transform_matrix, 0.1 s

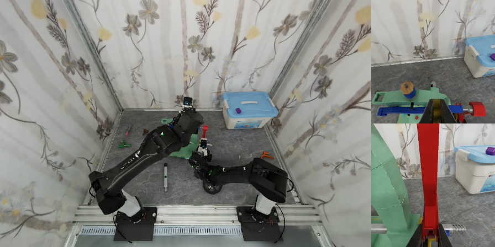R 317 -38 161, 98 -14 -14, -14 -99 0, 18. L 323 47 390, 91 -14 -40, -16 -99 0, 10. Camera -126 60 897, 63 0 -78, 0 -100 0
right matrix: 0.142 -0.143 0.979 0.317 -0.017 -0.990 -0.142 -0.038 0.990 0.004 -0.143 0.161; gripper: 0.018
left matrix: 0.392 -0.156 0.907 0.323 -0.066 -0.988 -0.142 0.047 0.918 -0.004 -0.397 0.390; gripper: 0.010

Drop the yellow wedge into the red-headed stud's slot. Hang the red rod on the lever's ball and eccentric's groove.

right matrix: 0.142 -0.143 0.979 0.317 -0.021 -0.990 -0.142 -0.036 0.990 0.000 -0.144 0.161; gripper: 0.004
left matrix: 0.392 -0.158 0.906 0.323 -0.066 -0.987 -0.143 0.046 0.917 -0.003 -0.398 0.390; gripper: 0.000
